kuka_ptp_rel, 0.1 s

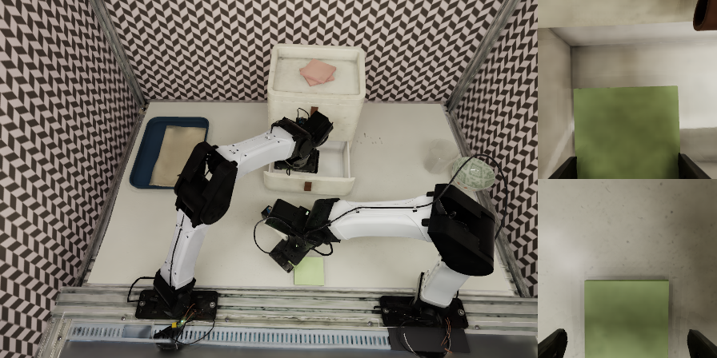R joints 69 98 61 -37 5 17, 143 20 41, 18 22 -96, 78 -63 0, 93. L joints -44 121 100 -49 -18 -35, 390 5 85, 45 0 -89, -9 -100 -4, 74. Camera -198 47 859, 57 4 -82, 3 -100 -2

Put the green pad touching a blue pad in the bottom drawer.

R: PTP_REL {A1 0.03, A2 0.23, A3 -0.37, A4 0.59, A5 0.01, A6 0.03}
R: GRIP(93.8)
L: PTP_REL {A1 0.13, A2 0.49, A3 -0.34, A4 0.80, A5 0.12, A6 0.11}
L: GRIP(33.4)
